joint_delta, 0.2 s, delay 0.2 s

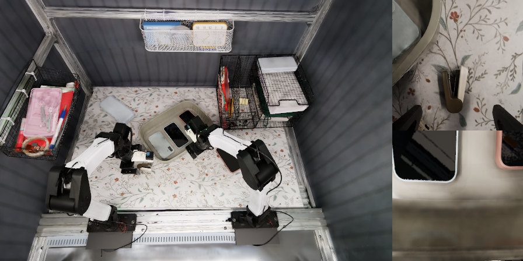R joints 35 109 74 -39 2 -3, 331 -73 44, 22 14 -96, 61 -79 3, 88. L joints -10 88 55 -55 19 85, 244 207 62, -3 -34 -94, -100 7 1, 83. Camera -117 -31 992, 50 -3 -87, -3 -100 2

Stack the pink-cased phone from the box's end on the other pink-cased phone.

R493513523521478480501 L500500500500500500499
